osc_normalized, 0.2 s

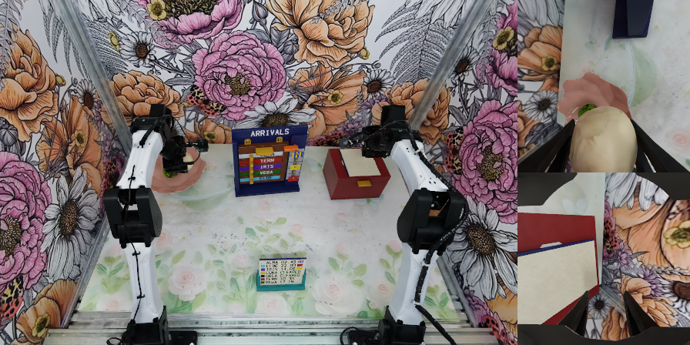R 585 -329 203, 71 5 -70, 70 5 71, 48. L 517 294 171, 36 -20 -91, -93 -17 -33, 67. Camera -140 58 887, 65 -2 -76, -1 -100 2

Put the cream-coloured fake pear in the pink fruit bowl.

[0.000, 0.001, 0.003, 0.000, -0.003, 0.005, 0.08, 0.267, 0.005, -0.105, 0.293, -0.171, -0.180, -0.40]
